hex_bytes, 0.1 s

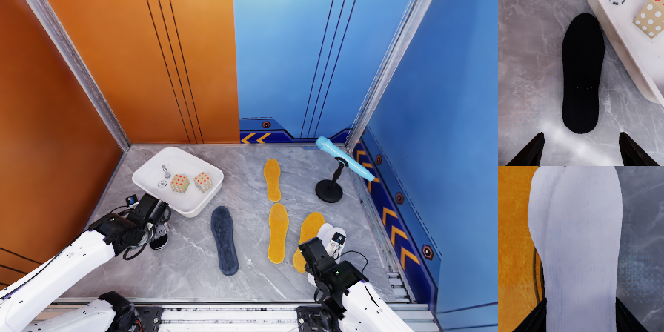R 247 756 215, 29 85 43, 85 -2 -53, 56. L -329 670 297, -26 86 44, 86 0 51, 76. Camera 788, 0 76 65, 100 1 0

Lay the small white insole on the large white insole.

8008008008078077FCD4D8008008008008008002B3
